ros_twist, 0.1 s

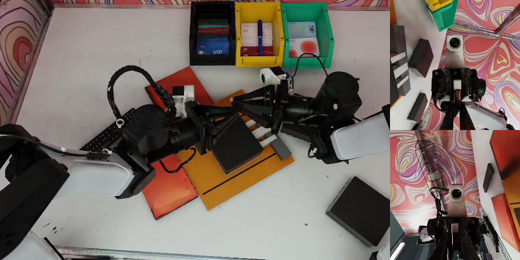R 335 -52 142, 14 99 1, -24 4 -97, 18. L 307 -37 148, 46 -88 -11, 23 0 97, 6. Camera 18 3 696, 42 6 -91, 2 -100 -5

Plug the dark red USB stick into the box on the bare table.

right_twist: {linear: {x: 0.000, y: 0.000, z: 0.000}, angular: {x: 0.00, y: 0.00, z: 0.00}}
right_gripper: {position: 0.010}
left_twist: {linear: {x: 0.000, y: 0.000, z: 0.000}, angular: {x: 0.00, y: 0.00, z: 0.00}}
left_gripper: {position: 0.000}
